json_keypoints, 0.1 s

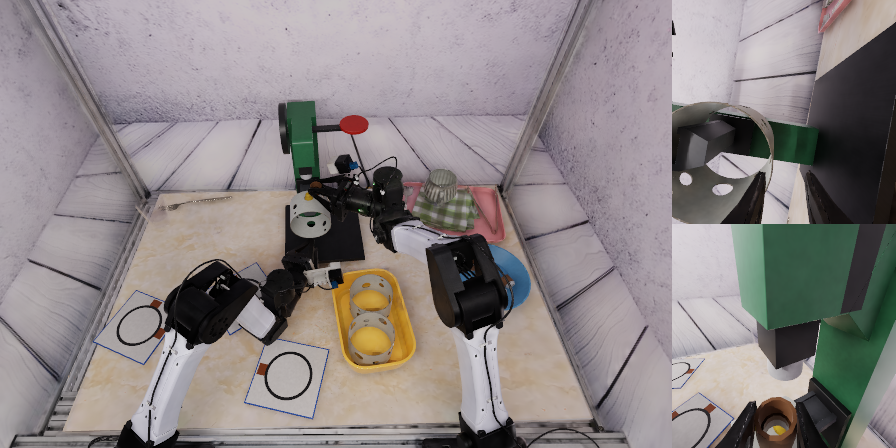R 525 -5 243, 43 90 -1, 91 -43 0, 27. L 471 18 80, 93 -37 1, -6 -18 -98, 28. Camera -133 -49 875, 65 0 -76, -2 -100 -2
{"right": {"points": [474.4, -113.3, 244.1, 504.3, 5.2, 242.6, 546.5, -14.6, 242.7]}, "left": {"points": [360.0, 62.0, 78.9, 470.1, 13.5, 56.6, 472.9, 21.8, 103.4]}}

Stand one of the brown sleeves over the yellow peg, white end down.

{"right": {"points": [489.2, -97.4, 233.7, 527.4, 17.4, 231.2, 555.5, 3.7, 230.9]}, "left": {"points": [352.9, 63.5, 90.0, 463.6, 14.8, 71.0, 465.4, 24.1, 118.1]}}
